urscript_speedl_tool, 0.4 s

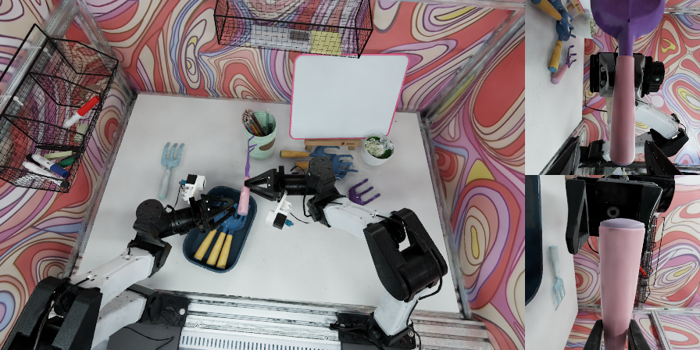R -22 661 280, -100 1 -2, -1 -100 1, 19. L -73 669 224, 95 4 31, 2 -100 6, 54. Camera 857, 2 90 43, 100 -2 0

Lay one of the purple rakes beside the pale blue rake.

speedl(in_tool([0.001, 0.001, 0.000, 0.00, 0.01, 0.00]), a=5) # right
rq_move(255) # right
speedl(in_tool([-0.008, -0.002, 0.074, 0.02, -0.06, 0.00]), a=5) # left
rq_move(118) # left
